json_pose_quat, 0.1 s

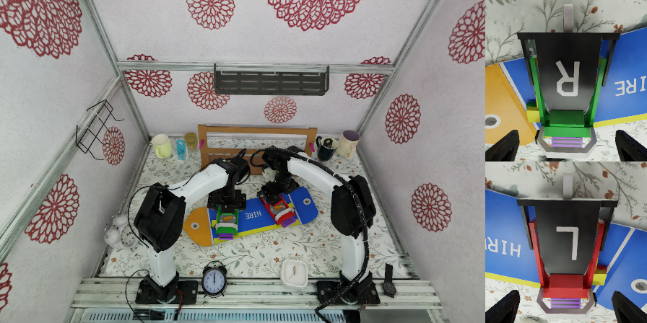R 330 -92 96, 0 0 -100, 49 -87 0, 90. L 274 111 96, 0 2 -100, -4 -100 -2, 93. Camera -140 60 876, 64 -1 -77, 0 -100 1
{"right": {"position": [0.330, -0.092, 0.096], "rotation": [0.000, 0.967, 0.253, 0.000], "gripper": 0.090}, "left": {"position": [0.274, 0.111, 0.096], "rotation": [0.009, -1.000, 0.018, 0.002], "gripper": 0.093}}

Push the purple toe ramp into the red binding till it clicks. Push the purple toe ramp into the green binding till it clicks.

{"right": {"position": [0.329, -0.096, 0.076], "rotation": [-0.049, 0.967, 0.251, -0.015], "gripper": 0.092}, "left": {"position": [0.275, 0.116, 0.075], "rotation": [-0.054, -0.998, 0.018, -0.002], "gripper": 0.094}}
